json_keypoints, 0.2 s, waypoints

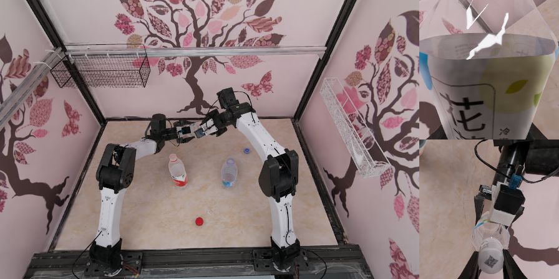R 469 -32 229, 34 63 -70, 59 44 68, 29. L 544 22 132, 39 -89 -21, -74 -17 -65, 59. Camera -141 -46 881, 64 -1 -77, -2 -100 -1
{"right": {"points": [428.9, -106.9, 313.6, 454.6, -42.4, 212.7, 483.6, -20.8, 245.8]}, "left": {"points": [497.2, 129.6, 157.4, 515.2, 15.6, 105.9, 573.6, 28.9, 157.8]}}

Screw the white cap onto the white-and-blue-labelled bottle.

{"right": {"points": [423.5, -111.2, 304.8, 458.0, -34.3, 217.2, 484.9, -26.2, 243.4]}, "left": {"points": [495.4, 124.5, 168.2, 515.9, 10.2, 122.7, 565.3, 21.2, 168.7]}}
